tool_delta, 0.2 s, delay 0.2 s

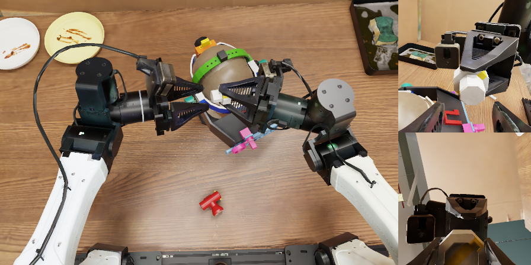R 33 566 269, -96 -2 27, -7 98 -18, 34. L -15 565 263, 97 11 20, 22 -19 -96, 40. Camera 888, -3 94 33, 100 3 0

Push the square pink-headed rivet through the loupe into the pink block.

R502501500500503500466 L503503489500501503499
